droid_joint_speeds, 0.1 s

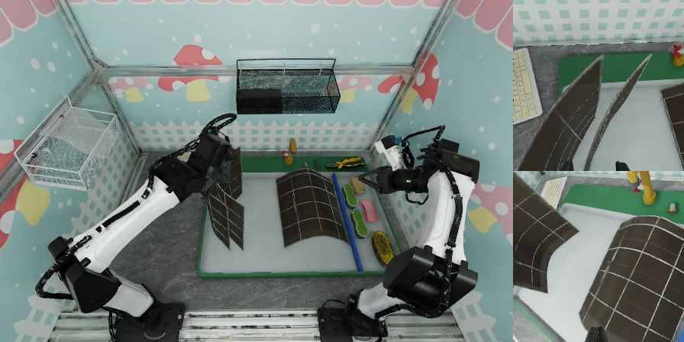R joints -27 88 98 -87 -53 -42, 314 -313 330, 50 64 -59, 48 -76 -43, 0. L joints -40 86 92 -50 -27 -24, 358 113 319, 77 -5 -63, -6 -100 0, 25. Camera -126 -7 878, 64 0 -77, 2 -100 2

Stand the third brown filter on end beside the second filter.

[0.00, 0.00, 0.00, 0.00, 0.00, 0.00, 1.00, -0.38, 0.11, 0.19, 0.04, -0.41, 0.23, 0.72]
